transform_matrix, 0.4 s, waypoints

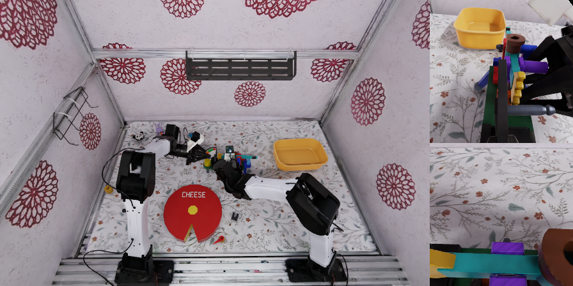R 402 -5 97, 87 2 -50, 2 -100 0, 32. L 429 86 125, -3 -97 -25, -100 1 9, 4. Camera -129 61 885, 64 -1 -77, -1 -100 0
right matrix: 0.501 0.017 0.865 0.402 0.007 -1.000 0.016 -0.005 0.865 -0.002 -0.501 0.097; gripper: 0.032
left matrix: 0.083 -0.996 -0.027 0.429 -0.256 0.005 -0.967 0.086 0.963 0.087 -0.255 0.125; gripper: 0.004

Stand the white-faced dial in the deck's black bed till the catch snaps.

right matrix: 0.526 0.059 0.848 0.392 0.048 -0.998 0.040 0.001 0.849 0.019 -0.528 0.088; gripper: 0.020
left matrix: -0.061 -0.996 0.066 0.435 -0.335 -0.042 -0.941 0.093 0.940 -0.079 -0.331 0.112; gripper: 0.000
